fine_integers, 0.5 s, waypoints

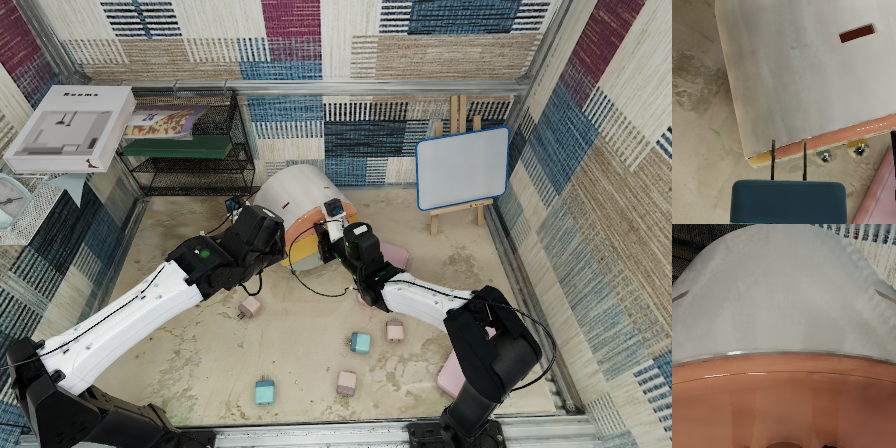R 432 -32 213, 85 48 -22, 49 -87 -1, 32. L 339 84 263, 72 -11 -69, 21 -91 36, 41. Camera -112 -45 889, 63 -2 -78, -3 -100 0
43160,-3192,21296,-21583,-5526,-17257,3185,33940,8398,26278,26233,4902,10828,4074

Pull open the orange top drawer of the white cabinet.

40099,-5097,20796,-21729,-5668,-17150,1226,33910,8411,26365,26274,4759,10721,2046
